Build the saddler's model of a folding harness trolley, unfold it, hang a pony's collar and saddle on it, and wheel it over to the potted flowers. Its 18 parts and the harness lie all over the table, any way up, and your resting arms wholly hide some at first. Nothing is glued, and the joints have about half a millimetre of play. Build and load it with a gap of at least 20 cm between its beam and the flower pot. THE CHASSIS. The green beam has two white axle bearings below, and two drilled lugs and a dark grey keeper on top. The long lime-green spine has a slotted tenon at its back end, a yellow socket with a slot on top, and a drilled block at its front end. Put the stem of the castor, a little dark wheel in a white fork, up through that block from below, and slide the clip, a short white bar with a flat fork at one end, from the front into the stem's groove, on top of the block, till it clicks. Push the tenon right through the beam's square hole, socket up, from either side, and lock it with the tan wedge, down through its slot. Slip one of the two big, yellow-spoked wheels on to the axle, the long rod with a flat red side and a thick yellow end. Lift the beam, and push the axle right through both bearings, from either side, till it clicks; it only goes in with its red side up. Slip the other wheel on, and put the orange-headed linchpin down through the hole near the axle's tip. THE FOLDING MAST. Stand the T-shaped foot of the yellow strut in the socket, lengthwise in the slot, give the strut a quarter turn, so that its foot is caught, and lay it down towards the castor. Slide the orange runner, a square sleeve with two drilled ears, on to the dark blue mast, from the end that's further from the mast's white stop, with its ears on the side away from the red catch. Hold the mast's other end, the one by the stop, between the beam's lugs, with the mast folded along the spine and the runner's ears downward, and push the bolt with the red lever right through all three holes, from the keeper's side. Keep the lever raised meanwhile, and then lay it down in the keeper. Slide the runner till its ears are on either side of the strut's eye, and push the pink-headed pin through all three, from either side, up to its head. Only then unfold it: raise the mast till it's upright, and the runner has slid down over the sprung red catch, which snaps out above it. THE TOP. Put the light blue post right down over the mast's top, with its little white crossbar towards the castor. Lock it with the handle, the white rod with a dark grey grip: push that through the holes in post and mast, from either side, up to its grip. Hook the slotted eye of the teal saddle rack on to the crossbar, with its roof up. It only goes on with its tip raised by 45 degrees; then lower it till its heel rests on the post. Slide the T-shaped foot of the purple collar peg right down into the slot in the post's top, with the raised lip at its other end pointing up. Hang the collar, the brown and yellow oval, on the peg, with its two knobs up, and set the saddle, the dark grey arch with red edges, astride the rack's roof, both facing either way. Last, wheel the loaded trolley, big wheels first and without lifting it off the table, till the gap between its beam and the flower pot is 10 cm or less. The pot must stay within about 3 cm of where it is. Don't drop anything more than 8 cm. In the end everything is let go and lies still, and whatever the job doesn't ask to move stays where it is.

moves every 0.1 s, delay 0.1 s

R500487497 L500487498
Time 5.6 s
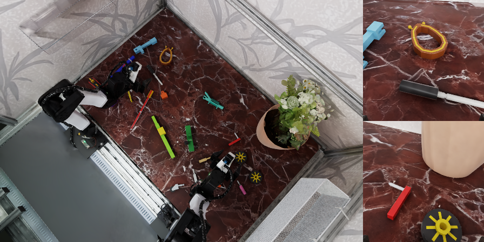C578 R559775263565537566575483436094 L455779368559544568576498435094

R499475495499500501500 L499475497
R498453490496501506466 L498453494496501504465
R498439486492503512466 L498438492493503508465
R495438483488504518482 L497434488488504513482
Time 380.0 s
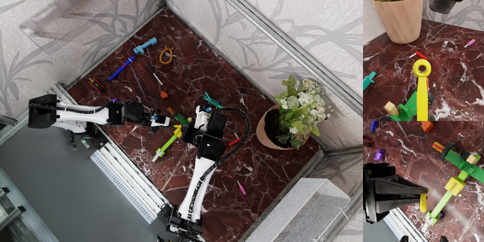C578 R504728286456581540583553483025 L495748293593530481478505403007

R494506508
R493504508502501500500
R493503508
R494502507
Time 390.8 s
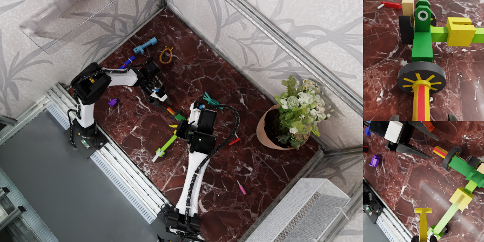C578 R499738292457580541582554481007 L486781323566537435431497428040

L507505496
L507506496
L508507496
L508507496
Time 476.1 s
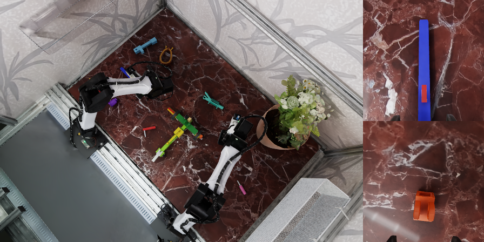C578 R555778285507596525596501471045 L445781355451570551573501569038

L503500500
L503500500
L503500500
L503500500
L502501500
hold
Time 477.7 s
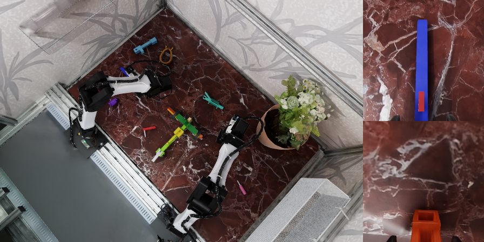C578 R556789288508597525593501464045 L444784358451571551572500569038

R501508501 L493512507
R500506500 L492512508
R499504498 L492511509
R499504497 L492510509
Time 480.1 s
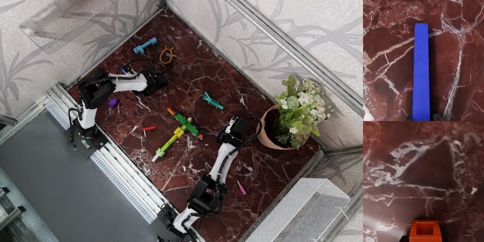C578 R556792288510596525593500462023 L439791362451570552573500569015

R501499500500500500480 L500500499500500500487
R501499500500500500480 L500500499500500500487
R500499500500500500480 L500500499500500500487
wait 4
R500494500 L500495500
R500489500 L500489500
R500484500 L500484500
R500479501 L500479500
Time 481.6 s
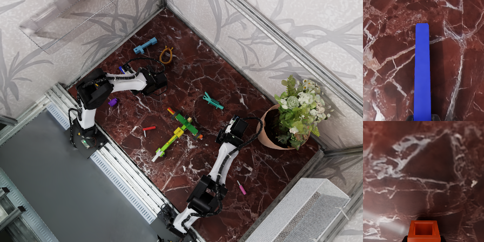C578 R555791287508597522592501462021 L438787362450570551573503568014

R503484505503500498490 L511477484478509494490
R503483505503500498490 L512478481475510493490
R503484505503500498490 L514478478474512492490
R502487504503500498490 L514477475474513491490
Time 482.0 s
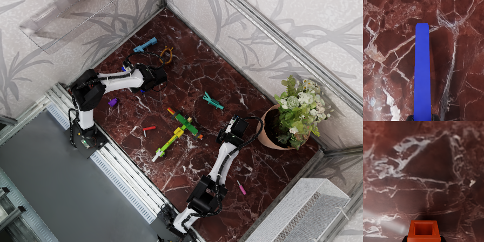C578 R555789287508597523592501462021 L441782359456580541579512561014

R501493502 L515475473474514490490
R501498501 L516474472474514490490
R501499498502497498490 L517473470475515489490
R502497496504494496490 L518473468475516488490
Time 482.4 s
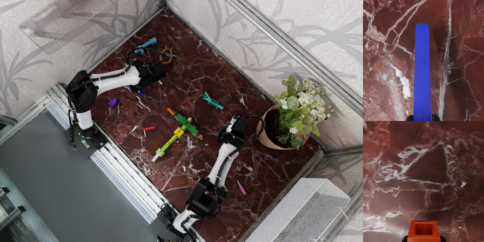C578 R556786288510596525593500462021 L445777352466590526586519547014

R501491492508489493490 L518471466476516486490
R500487489510486490490 L519469466477517485490
R499483489513483487490 L520468465478517484490
R500480491515481486490 L520467465478517483490
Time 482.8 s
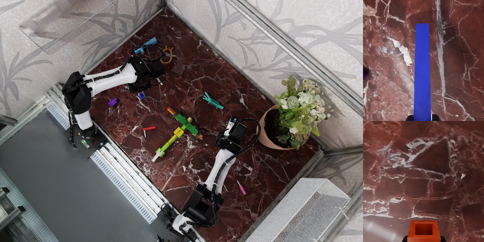C578 R554782285514594531596496471021 L449772344476597510594520529014

R498478493515480485490 L521466464478517482490
R496477496515480485490 L521465464479518482490
R493477497515480485490 L521463463480518480490
R491477497515480485490 L520462463481518479490
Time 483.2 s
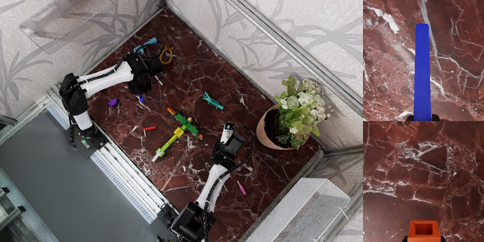C578 R552774280520587546598485486021 L453766337488599494599513512014

R489477497515481484490 L520460462482518478490
R488475498515481484490 L521459462482518478490
R485474499516481483490 L521458463483518477490
R483474501516481483490 L520458463483518476490
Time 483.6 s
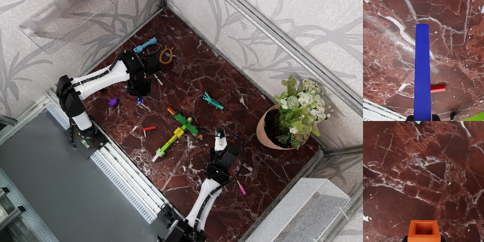C578 R547766277523576560596471500021 L457758328500598479600499495014

R481474501515481483490 L518457463484518475490
R481473502515482482490 L518455463485518473490
R479473503515482482490 L518454463485518472490
R476473504515482482490 L518453464486517472490
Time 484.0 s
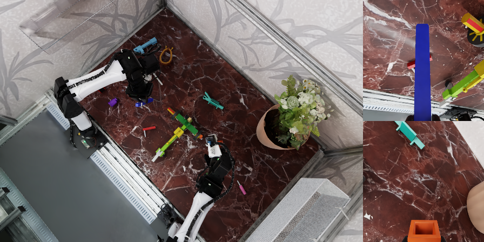C578 R542757274525563574588454509021 L461751320511593465596481481014

R475473505515483481490 L517452465486517471490
R474473505516484481490 L516451465487517470490
R473473506516484481490 L514450466487516469490
R473472506516485481490 L514449466487516468490
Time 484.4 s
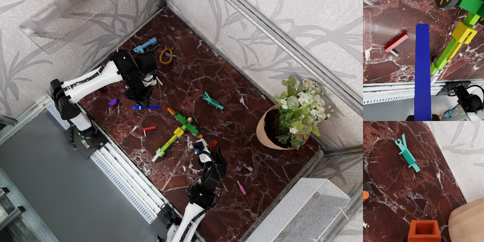C578 R536749274524549584578439514021 L464744313521586453588463471014

R473471507516486480490 L513449467488515467490
R473471507516487480490 L512449468488515467490
R472472508517488480490 L510449469489515466490
R473472508517489479490 L508449470489515465490
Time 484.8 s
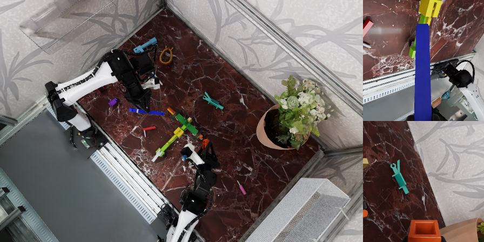C578 R526739275519530594562422513021 L466735305532574441572441465014

R472472509518491479490 L506451472489514465490
R474470508519493479490 L505452474489513464490
R474469509520494479490 L503454476489512464490
R476469509520496479490 L502455477489512464490
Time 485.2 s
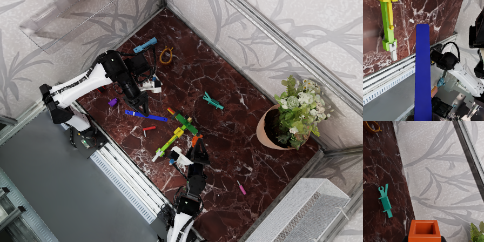C578 R516732277511512599545411506021 L467727299540561431552423463014

R476470511521497479490 L500456480490511463490
R476473512521498480490 L499457483491510462490
R478478513520499481490 L499463487492508466490
R481480511520500483490 L500468489493506470490
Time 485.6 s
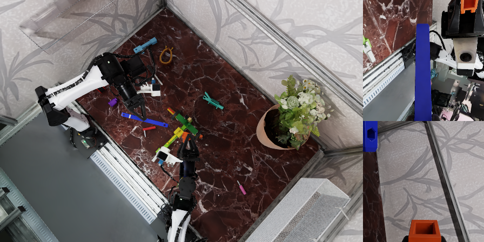C578 R506723281503493600527404493021 L466721294545546423530411465014

R487482507518501486490 L501472491495505475490
R490485505517502487490 L501474494496503479490
R492487503515502489490 L502474496497502482490
R493492503512502491490 L501475496496501484490
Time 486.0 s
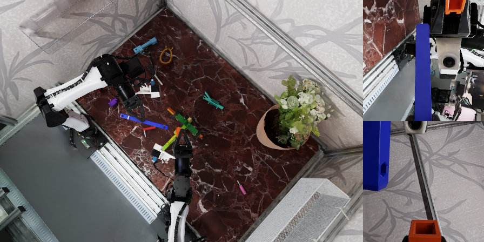C578 R500719285499479598514403479021 L465720293547538420519408466014

R494495501509502494490 L501476496496501486490
R494497501508502495490 L501477496496501486490
R495500500505502497490 L501479496497501488490
R496503501503502498490 L501484497497501491490
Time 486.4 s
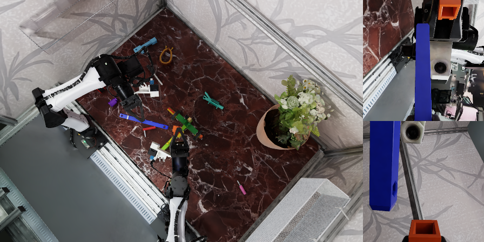C578 R498716286498471596508405471021 L465717292549535420512406467014

R495503501502502499490 L502489498497500495490
R494504502 L502494500498500498490
R496505502 L501497500
R500506502
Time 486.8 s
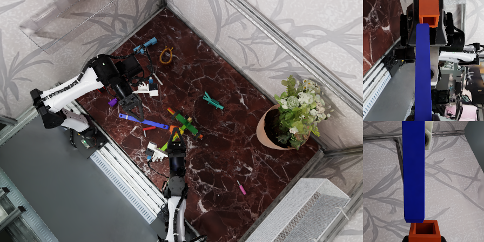C578 R495715286497469595507405469021 L466714292550529419505405469014

R503505502
R503505502
R502505502
R502505502
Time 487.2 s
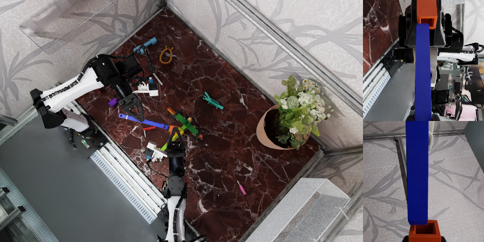C578 R495716286498469595507405469021 L466714292550529419505405469014

R502505501
R501503500
R500502499
R500503499
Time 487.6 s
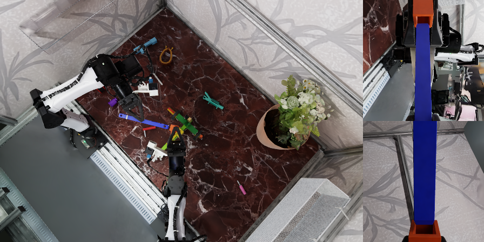C578 R495716287499468595506405468021 L466713292551529419505405469014

R500504500
R500503500
R500502501
hold
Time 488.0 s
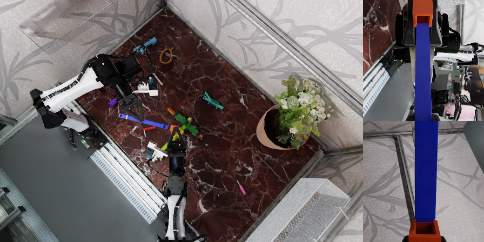C578 R495716287499468595506405468021 L466713292550529419506405470014

hold
R498500500
R497499500499501500490
R496499500
R496499500498502500490
R498498500
R499497500
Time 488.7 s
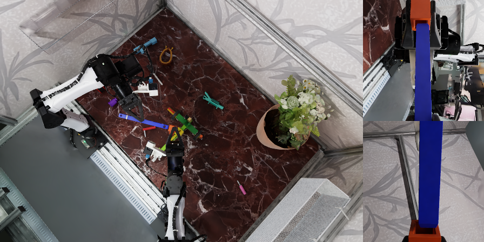C578 R494717287499470595506405470021 L466714292550529419506405469014

R500494499
R499493499
R498492499
R497491499
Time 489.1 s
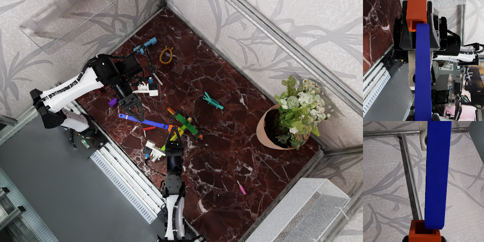C578 R494718287500471596506404471021 L466714292550530419506405469014

R497491499
R497491499
R496490499
R495490499
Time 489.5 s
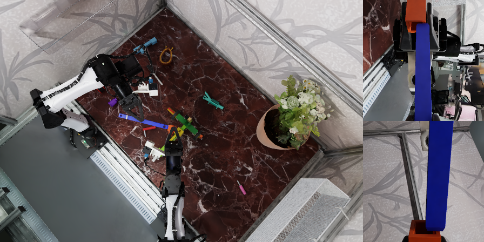C578 R493718287501471596506404471021 L466714292550530419506405469014

R495490499
R495490499
R495490499
R495490499502498500490
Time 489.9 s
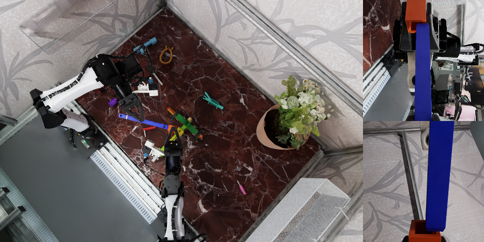C578 R493719287503471596505404471021 L466714292550530419506405469014

R496490499502498500490
R496490500502498500490
R496490500503498500490
R496491499503498500490
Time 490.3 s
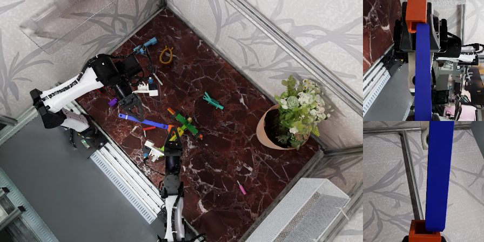C578 R493718287503472596505404472021 L466714292550530419506405469014

R496493499503498500490
R496494499502497499490
R496494499502498500490
R496494499502498500490
R496494499502498500490
R496495499502498499490
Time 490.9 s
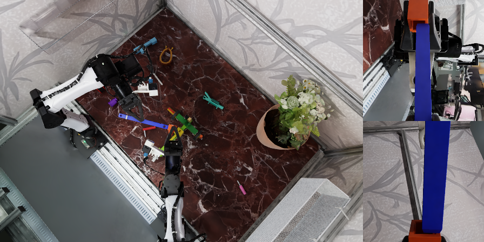C578 R494717287503471596505404471021 L466713292550529419506405470014

R496496499502498499490
R496496499502498499490 L501502501
R496496499
R496496499
R496497499 L501502501
R496497499 L501502501
R496498499 L500502501
R496498500 L501502501
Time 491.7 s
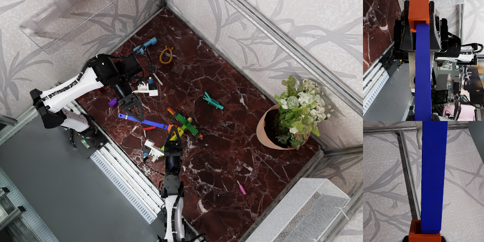C578 R494717287503470595505405470021 L466713292550529419506405470014

R496499500 L501502501
R503503501 L500502501
R511505501498504502490 L500502503
R511505501498504502490 L500502503
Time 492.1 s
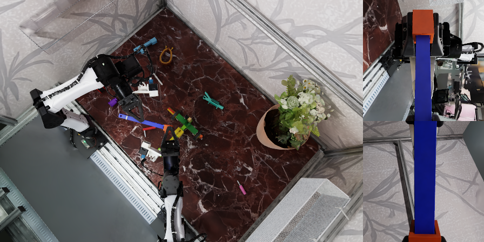C578 R490715287497468595505405469021 L466713291550529418505405470014

R505503501499503501490 L500502502
R500500500499501500490 L500502502
L500502502
L500502502
R496498501 L500501502
R492498502 L500501502
R488497503
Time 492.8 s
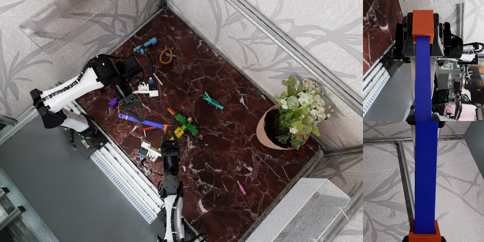C578 R489715287497469595505405470021 L466713291550529418505405469014

R486496503
R485495503
R484495504
R487496503
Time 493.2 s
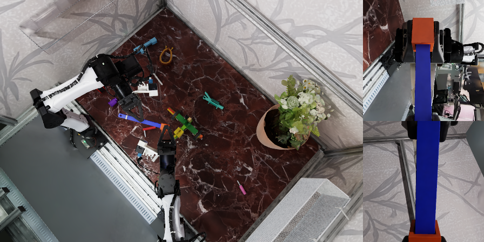C578 R486715288499470595505405470021 L465713291550529418506405470014

R487496502
R486496502
R486496502
R486496502
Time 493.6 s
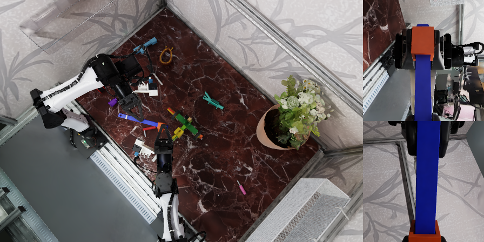C578 R484715289499470596505405470021 L465713292550529418506405470014

R486496502
R486496502
R488496501
R491497501
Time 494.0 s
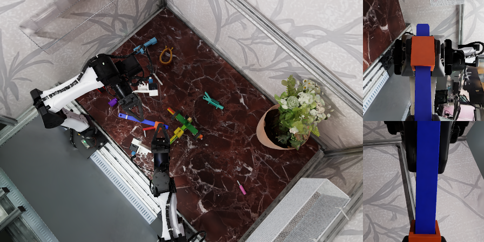C578 R481714290499470596505405471021 L466713292550529418506405470014

R493497500
R494497500
R494497500
R494497500
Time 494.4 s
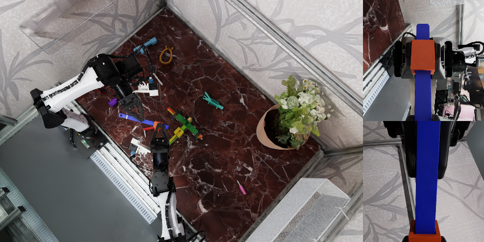C578 R481714290499470596505405471021 L466713292550529418506405470014

R494497500
R495498499
R496498499
R497498499
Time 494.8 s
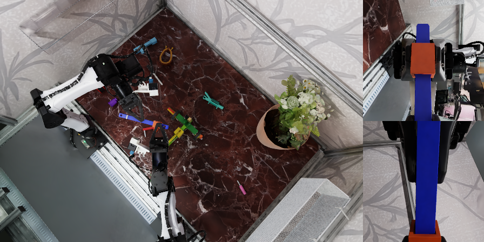C578 R480714290499470595504405470021 L466713292550529418506405470014

R498498499
R498498499
R498498499
R498498499
R498498499
R498499499
R499499499
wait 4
R500499500
R501500501
hold
R501500501499499500490
R502501501
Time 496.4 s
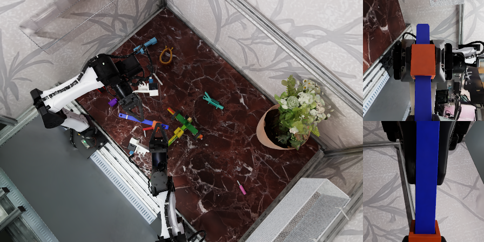C578 R480714290499469595504405470021 L466713292550529418505405470014

R502501500499498501490
R501501501
R501501500498497501490
R500501500
R498500500
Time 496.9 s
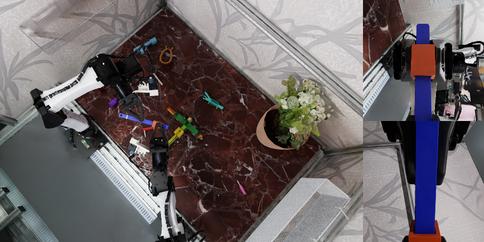C578 R480714290498470595505405470021 L466713292550529419505405470014

R497500500
R497500500
R496500500
R495500500
R495500500
R495500500
R496500500
R496500500
R496500500
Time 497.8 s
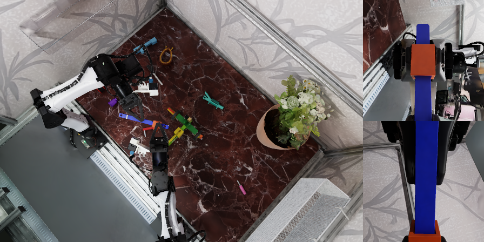C578 R480714290497470595506405470021 L466713292550529419506405470014

R496500500
R497500500
R497500500
R498500500
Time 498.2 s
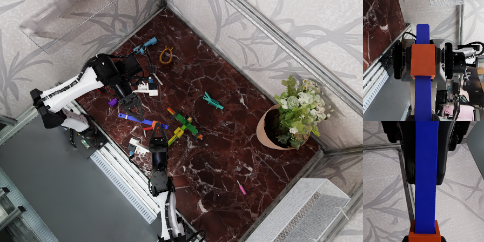C578 R479714290497471596506405471021 L466713292550529419506405470014

R498500500
R498500500
hold
hold
hold
hold
hold
hold
R501501501
R503501501501500499490
R501501501
R500501501
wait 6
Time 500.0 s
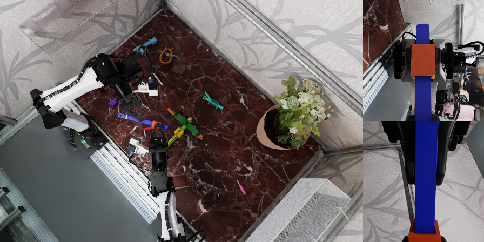C578 R479714290497471596506404471021 L465713292550529418506405470014

hold
hold
hold
hold
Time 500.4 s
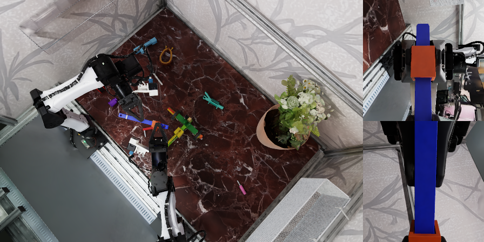C578 R479714290497470595506405470021 L466713292550529419505405470014

hold
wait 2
R501501500500500500522
R500502500500500500522
R502501500500501500519
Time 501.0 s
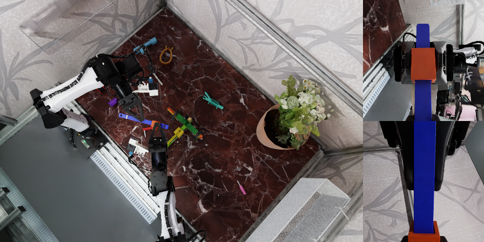C578 R476713290492469595506405469033 L466714292551530419505405468014

R518505504498509502500 L496496497497500501490
R522505504497511503500 L496495496496500501490
R522505504497511503500 L496496496496500501490
R520504504498511503500 L496496496496500501490
